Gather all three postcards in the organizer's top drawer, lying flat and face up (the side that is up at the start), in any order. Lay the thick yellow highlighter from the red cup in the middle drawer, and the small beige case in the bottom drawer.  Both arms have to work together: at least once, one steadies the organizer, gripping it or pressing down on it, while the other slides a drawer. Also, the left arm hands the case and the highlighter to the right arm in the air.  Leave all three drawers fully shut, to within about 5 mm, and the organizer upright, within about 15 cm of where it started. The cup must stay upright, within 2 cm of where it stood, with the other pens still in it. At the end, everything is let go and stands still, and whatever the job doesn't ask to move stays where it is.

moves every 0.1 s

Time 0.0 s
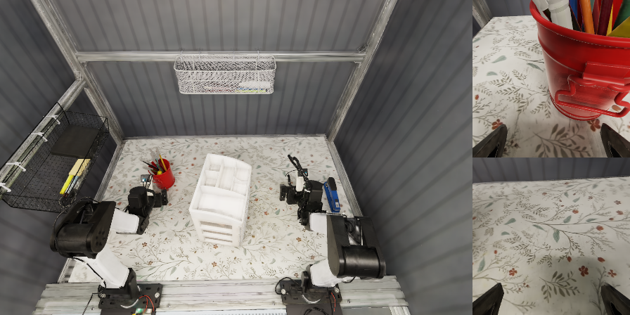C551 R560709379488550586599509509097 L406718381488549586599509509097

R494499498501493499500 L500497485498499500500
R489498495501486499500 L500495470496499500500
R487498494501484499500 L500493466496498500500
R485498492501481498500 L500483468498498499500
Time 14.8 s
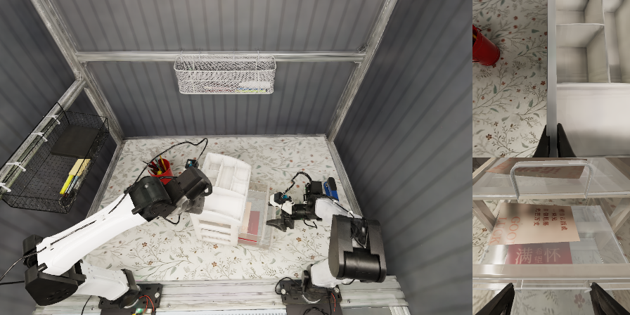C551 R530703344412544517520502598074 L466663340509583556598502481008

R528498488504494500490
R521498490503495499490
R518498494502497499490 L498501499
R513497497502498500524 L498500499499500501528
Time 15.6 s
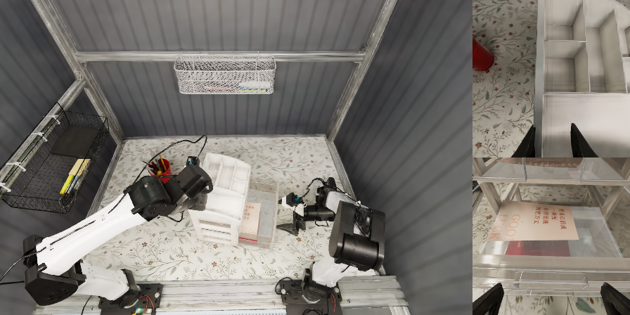C551 R539703343412544517518499598096 L469661342514580558598496482035

R510491493491502492500 L483481482497499510500
R514488492488502488500 L481470479497498511500
R512489492489502491500 L480487483496498513500
R510484492484506491500 L490498483501503519500
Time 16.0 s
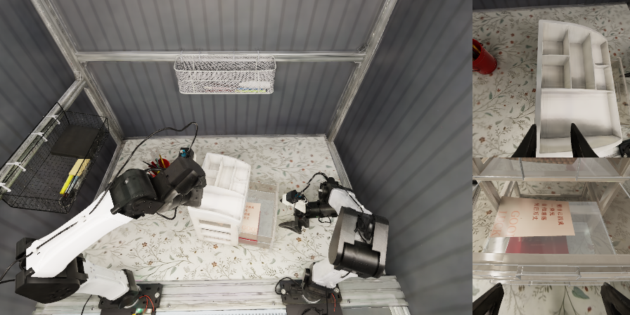C551 R541700343416552516519500598096 L469647339518577561598492482035

R509479491479510490500 L502502481506508522500
R507470494476514489500 L517500479511514523500
R505465496475517489500 L520501483515515522500
R500471495473519491500 L519505486517514523500
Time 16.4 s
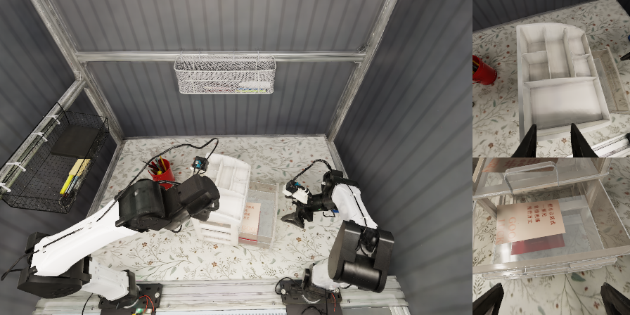C551 R543691344425564517532512594096 L477644330519572567594506467035

R498476495471522492500 L521506488518514523500
R496482497472523493460 L523508489519515523500
R495486500474524494460 L524509489519515523500
R494490501476524494467 L524509491520515523500
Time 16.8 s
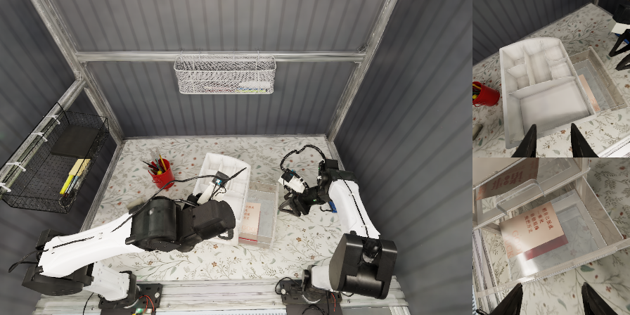C551 R541685345433572515551530581054 L487643325524562575586523454035

R493492502478524494487 L525509492521515522500
R492494504480524494493 L525511493521516521500
R492495507482525495500 L526512494521516521500
R491496509483525495500 L526512496521517520508
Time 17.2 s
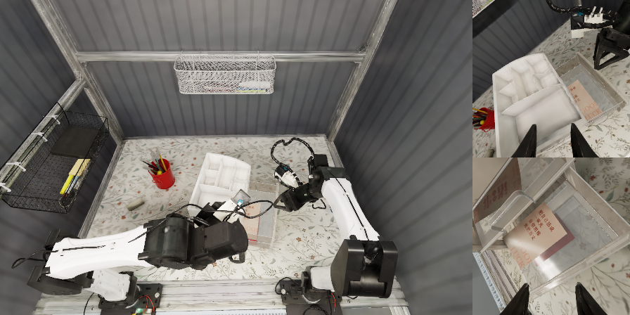C551 R536684345439578512567543561045 L496644321530552580573542446036

R491496510484525495500 L526511497522517518508
R490496511485524494500 L525512498521518517505
R490497511485524494500 L525509498521519515500
R490499512485525494500 L524506500521519513500
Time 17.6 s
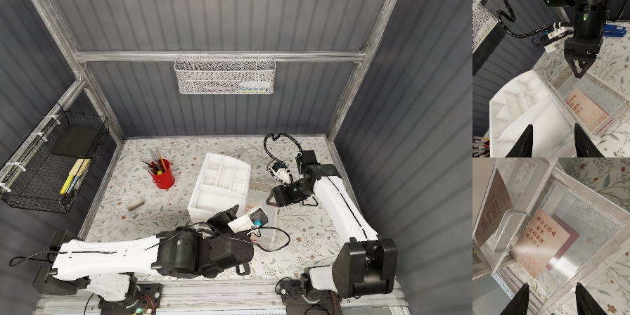C551 R531684346445583511579548538045 L504649320539542582556560443042

R491501512484525494500 L524507501521519512500
R492502513485525494500 L525510501521520512500
R492503514486525494500 L526512501520520511500
R492509515488525492500 L526514501520521511500
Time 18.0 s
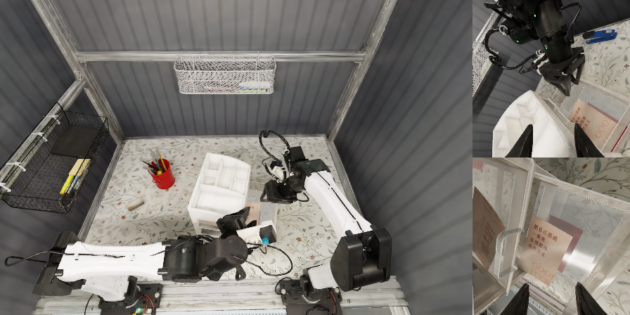C551 R526685348451587509587548512045 L511653320552531580539575446042

R492513515490525491500 L526514503520521511500
R495522516494523489500 L523515503518519510500
R499526516498520488500 L520514502515517509500
R502528515500517488500 L517515501513514508500
